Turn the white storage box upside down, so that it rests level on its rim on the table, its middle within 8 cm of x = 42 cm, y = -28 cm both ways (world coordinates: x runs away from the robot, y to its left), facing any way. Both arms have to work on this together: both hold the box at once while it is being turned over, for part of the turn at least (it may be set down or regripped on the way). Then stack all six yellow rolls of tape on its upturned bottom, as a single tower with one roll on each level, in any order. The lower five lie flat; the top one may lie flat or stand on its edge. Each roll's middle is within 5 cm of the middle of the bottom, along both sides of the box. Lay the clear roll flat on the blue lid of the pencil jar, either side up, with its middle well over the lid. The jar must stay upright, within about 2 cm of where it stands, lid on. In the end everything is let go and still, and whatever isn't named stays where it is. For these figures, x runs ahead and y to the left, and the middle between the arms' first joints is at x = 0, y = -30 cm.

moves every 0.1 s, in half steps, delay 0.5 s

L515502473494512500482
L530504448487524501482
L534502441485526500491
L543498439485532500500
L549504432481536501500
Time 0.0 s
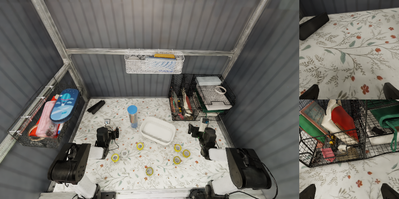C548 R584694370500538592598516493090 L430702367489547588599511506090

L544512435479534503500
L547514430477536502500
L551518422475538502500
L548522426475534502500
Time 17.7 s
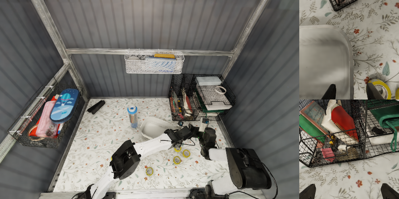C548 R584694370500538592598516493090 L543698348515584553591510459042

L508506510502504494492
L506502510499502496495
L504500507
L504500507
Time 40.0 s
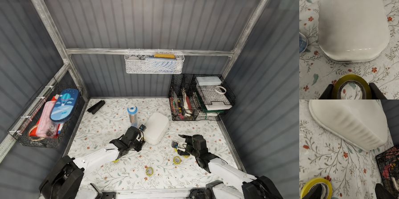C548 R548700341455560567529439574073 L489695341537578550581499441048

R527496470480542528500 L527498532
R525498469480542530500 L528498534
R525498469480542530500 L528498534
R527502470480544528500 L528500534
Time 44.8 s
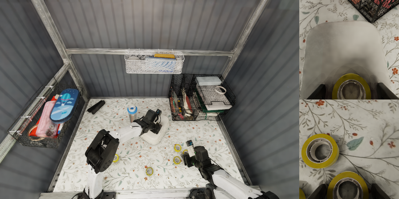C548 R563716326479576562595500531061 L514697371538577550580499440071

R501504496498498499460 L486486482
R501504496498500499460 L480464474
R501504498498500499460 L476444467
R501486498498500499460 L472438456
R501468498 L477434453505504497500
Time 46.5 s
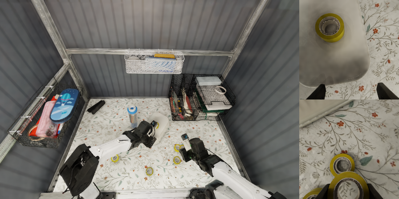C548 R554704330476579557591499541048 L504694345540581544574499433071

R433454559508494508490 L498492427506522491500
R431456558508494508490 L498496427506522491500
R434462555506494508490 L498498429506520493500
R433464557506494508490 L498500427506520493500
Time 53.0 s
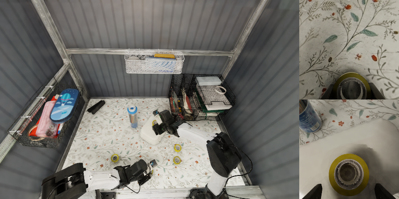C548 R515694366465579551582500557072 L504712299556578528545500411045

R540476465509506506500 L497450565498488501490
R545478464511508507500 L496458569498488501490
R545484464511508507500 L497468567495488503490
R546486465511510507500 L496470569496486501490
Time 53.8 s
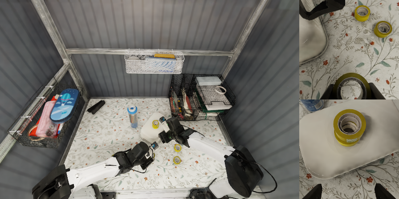C548 R525694350466580549582500557072 L505693317553577537557501418045

R548498473511512507500 L499476576498486499490
R550502476511512505500 L500478581498484499490
R549504480511514505500 L500480581498484499490
R546506483511512505500 L499482576498484499490
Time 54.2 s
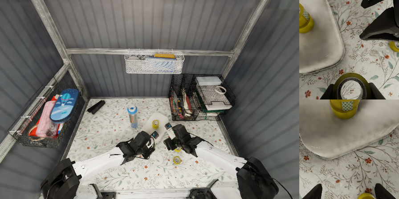C548 R533696341467580550583500555072 L506689330548577541564501423045

R533498494511510505500 L494488554499486498490
R527494501511510505500 L493488544497488497490
R521494506511508505500 L492490539496488499490
R522496504511508505500 L494488546499488498490
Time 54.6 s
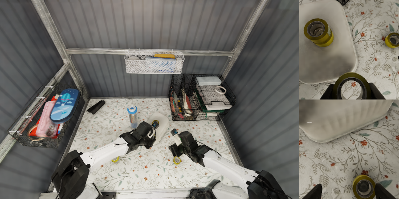C548 R541700334468580551585500552072 L507686343545577545570501428045

R519496505511506505500 L494490540499488498490
R514492508511506505500 L491492533499488498490
R512488509511504505500 L490492529498490499490
R508486508511504505500 L490490529499490498490
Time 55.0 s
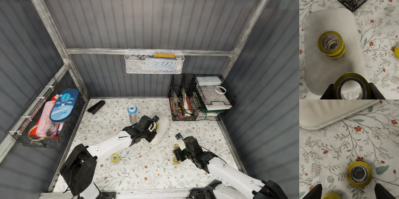C548 R547704330470580553587500549072 L507685351543578547574500432045

R508488508512502503500 L490490529499490498490
R508490508510502503500 L490492529499490498490
R508490510510502503500 L491492525498492499490
R503486511510502503500 L491494518500494500490
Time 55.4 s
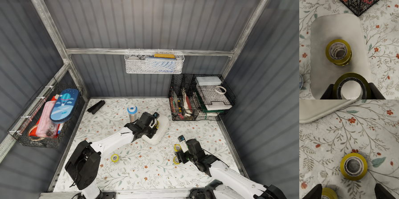C548 R551707328472580554589500545072 L508684356541578548576500435045

R501482513511500505500 L491494512
R498480514511500505500 L489494510
R498480514510500503500 L491494510
R496482514510500503500 L491494510
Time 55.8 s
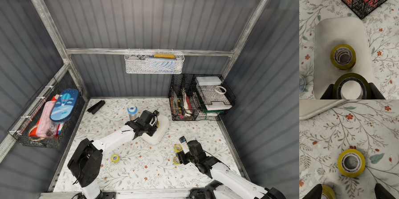C548 R553708327473580554590500544072 L508684359540578549578500437045

R496482514510500503500 L494494509
R498482514510500503500 L497496505
R499486510508500502500 L499498502
R500492506
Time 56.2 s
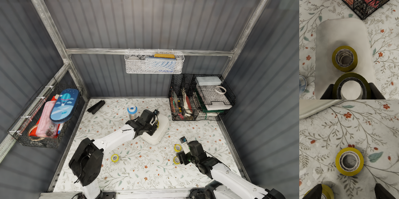C548 R553708327473579555590501544072 L508684360539578549578500438045

hold
hold
hold
hold
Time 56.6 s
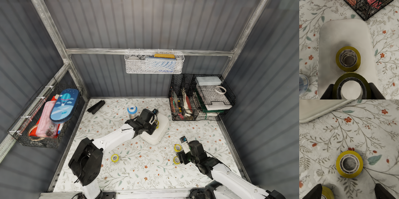C548 R553707328472577557590500544072 L507683361539578550579500439045

R487500527507502504500 L511504520
R473500555514502508500 L524506542
R472498561516502508500 L526508544
R477510548511500505500 L523514539501500498490
R482512537509500504500 L519518530
R487518527505500503500 L517520523
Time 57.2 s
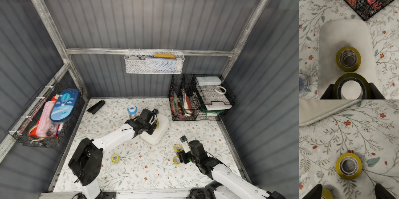C548 R553706329471576558590500544072 L507683362539578550579500439045

R492526514500500500500 L514520516
R496524507498500499500 L507518506
R498524501496500499500 L505514503
R501520496496500499493 L504510501
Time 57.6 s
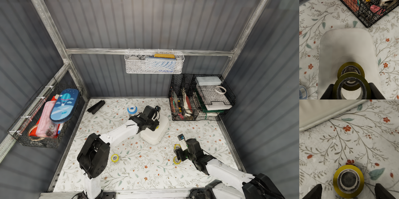C548 R550710334471575560590500544072 L511684369538577550580500440045

R502516492495500497493 L501514498500502500490
R504512493497500497489 L499516496498502501528
R502510492497500497492 L499516496498502501528
R502512492 L499516496498502501525
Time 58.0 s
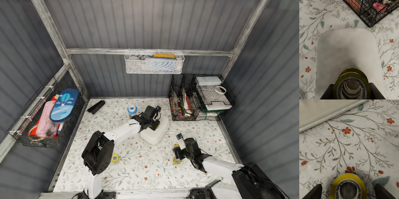C548 R549714336471575560590500544072 L512688371538578550580500440045

R502512492 L499514496
R504512493 L499514496
R504512493 L499512496
R503510495 L499510496
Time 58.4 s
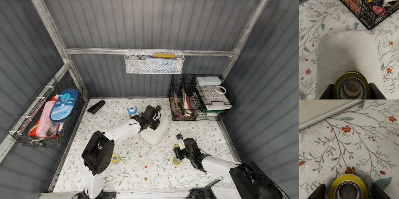C548 R549715336471575559590500544061 L513687372538577551580500440058

R503506497498502499460 L501506496
R502502499498502499460
R501502498498502499460
R502502499498502499460
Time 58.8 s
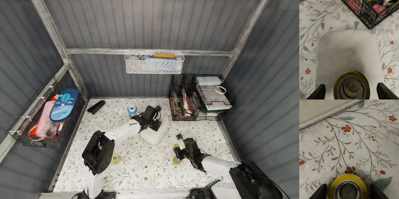C548 R549715336471576559590500544059 L512688372538577551580500440072

R502502499498502499460
L494488492
L490478485
R502492499 L482460475
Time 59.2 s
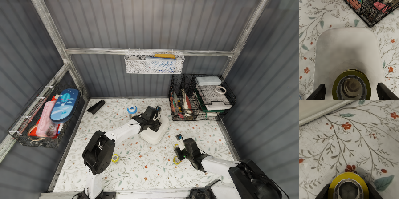C548 R549716336471576558590500544047 L512689371538578550580500440072

R502480499 L476438467
R500466500 L467428460
R494450507 L461432459505496495500
R483438518503498503490 L447458449505494497500
R474434522 L436482444502490499500
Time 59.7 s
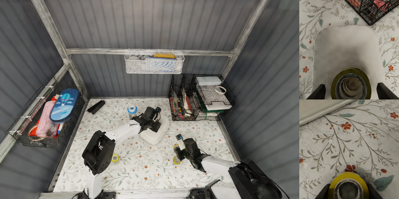C548 R549716336472576558590500544047 L512691370537579549580500440072

R475448516 L444488454502488499500
R469452517499494502490 L446482461505486495500
R468452520499494502490 L445478465510484492500
R462448525501494502490 L438482461510482494500
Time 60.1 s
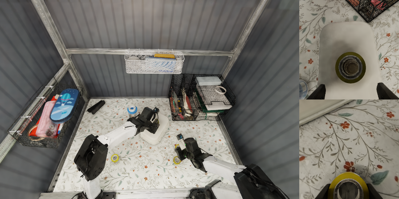C548 R550712335473577557590499543047 L507685364538579549580500440072

R459452529501494502490 L435484462510482494500
R458458526499494502490 L437486463510480494500
R460460527499494502490 L437490463510480494500
R457458530501494502490 L438492461510480494500
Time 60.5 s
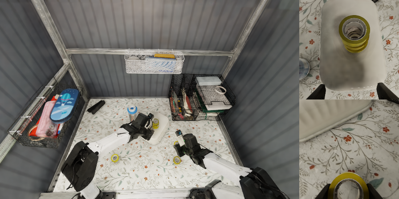C548 R547706338473577557590499544047 L498689354535581547581499442072

R456458532501494502490 L435492462510480494500
R455460530501494502490 L437494463510482494500
R455460531501494502490 L435496462509482496500
R455460531501494504490 L436500460509482496500
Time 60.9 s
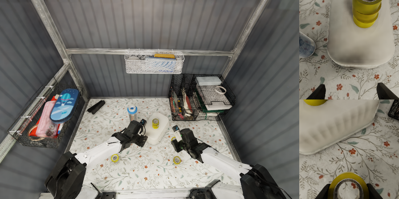C548 R542700343471577556589499546047 L488692345532581550585499447072

R455460531501494504490 L438500461507482496500
R453460531501494504490 L436502460507482498500
R451460529501492504490 L435504458507482498500
R451460529501492502490 L434510454504482499500
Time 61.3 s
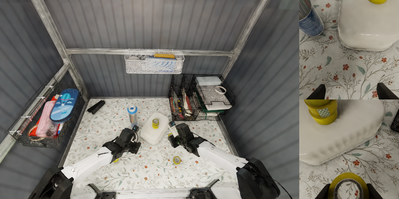C548 R537695347470578556587499549047 L477695337529580552588499453072

R453460529501492502490 L431516449502482501500
R451462529501492502490 L431518449500482500500
R454464525501492502490 L435520450499484502500
R464472518501492502490 L452514463498488501500
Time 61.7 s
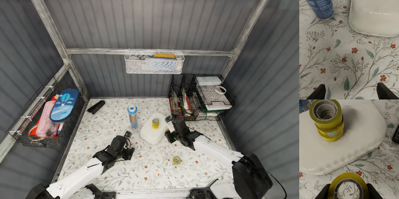C548 R531691353469578555586499550047 L468697329527578556591499458072

R470474513501494502490 L464514466495492503500
R472476511501494502490 L467514469495494503500
R467474514501492502490 L467516467495494503500
R470474513503492505490 L471514468497496503500
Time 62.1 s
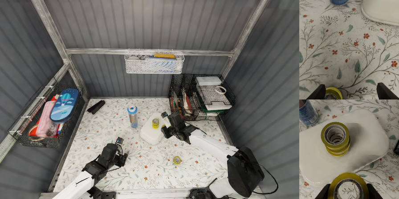C548 R525686358468577554585499552047 L457700322523576560594499466072

R472476511503492505490 L478510474
R473478507501492504490 L481510476
R473478507501492502490 L481512476495498503500
R473478507503492503490 L485510479
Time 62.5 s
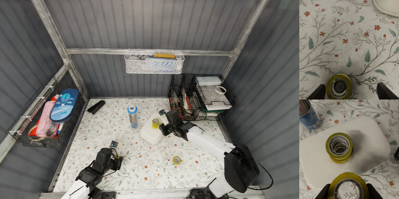C548 R522685360467578554585499553047 L451702318519576562596499472072

R474478506503492503490 L485508479
R474480506503492505490 L486506482
R476480506503492505490 L491504485
R479482503503494505490 L497504489
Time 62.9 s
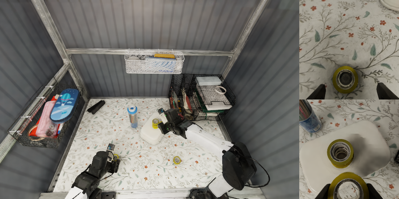C548 R521683362467578553585499553047 L447703315518576563597499474072

R479482503503494505490 L500502492
R481482501503494505490 L498500493
R479482501503492505490 L500500494
R483484502503494503490 L499500496
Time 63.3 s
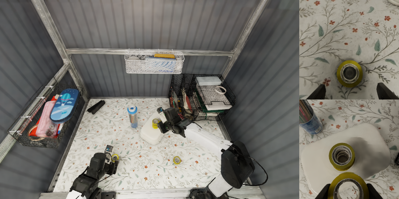C548 R520683363467578553584499554047 L445704313516576563597500475072

R487490501
R494496500
hold
hold
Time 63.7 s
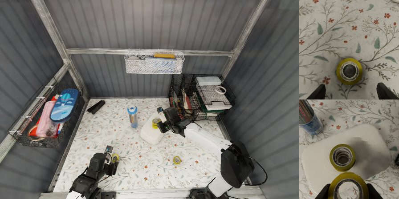C548 R519682363467578553584499554047 L445704312517577562597500474072

hold
hold
R487502517 L506498531511498497500
R474504537 L513496559522496493500
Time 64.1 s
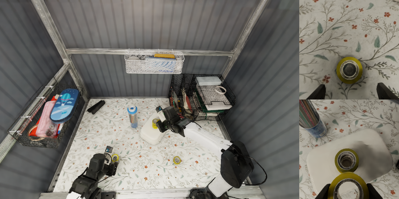C548 R517680363465577554583500556047 L445704312517577562597500474072

R473504538 L514494566522496493500
R477512531501500502490 L511500554518496494500
R483514525 L507506543514498495500
R485516519 L503516530509498498500
R487514519 L501520519504498499500
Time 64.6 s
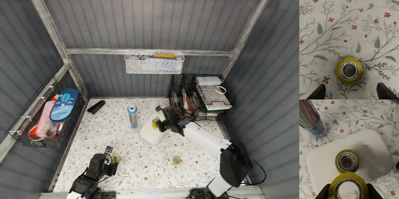C548 R516680365464577553583500556047 L445705313517577562597500474072

R493512511 L502512515504498499500
R497512505 L502508515504498499500
R499512502502500501490 L501504511502498499493
R502516499 L500502506502498501493
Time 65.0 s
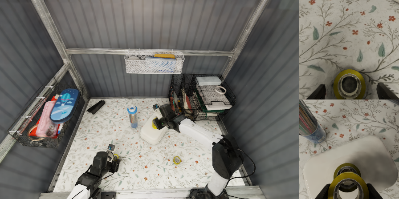C548 R512683370465577552583500556047 L446710317517576563597499475072

R503516497498500499526 L499500504502498501489
R503514497498502499526 L499500504502498501493
R503514497498502499522
R505514497
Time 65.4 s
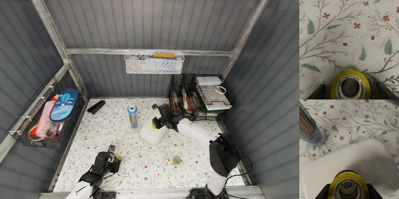C548 R511684371464576553583500556047 L446714317516577561597499475070

R505512497
R502508499
L499498504501498498460
L499498504501498498460
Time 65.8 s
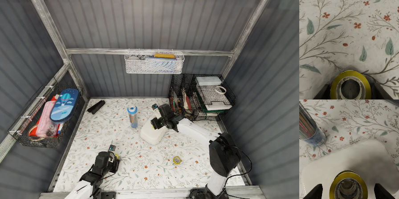C548 R511684371464576554583500556071 L446714318516577562597500475059

L499498502501500498460
L500498500500500500460
L499498502500500500460
R506490491
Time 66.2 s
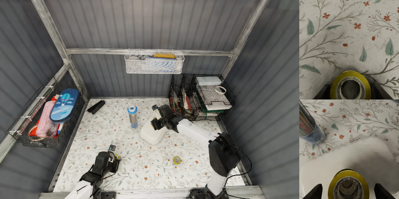C548 R511686371464577553583500556071 L446714318516577562597500475053

R510478484
R517462474 L499478502
R523440467 L501458502
R527438460 L514440510498502499490
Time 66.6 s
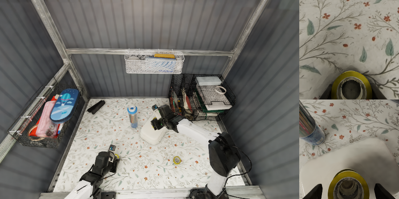C548 R511686371464577553583500556071 L446714318516577562597500475047

R530446458 L529424522500506500490
R527466462 L532438519498506501490
R531488454500498500500 L540452523495506503490
R533498447 L544460528493506502490
R536498443 L552456538498508501490
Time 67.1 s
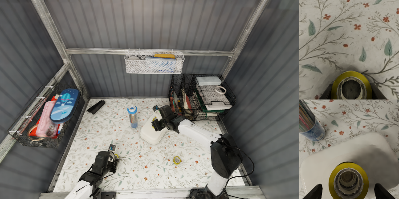C548 R513685368465578552583500556071 L446712318516577562597499475047

R535492445507496504500 L558450548502508501490
R533490447509496504500 L561448551504508499490
R533494445509496504500 L562450554504510499490
R531498446509494504500 L566450557504510499490
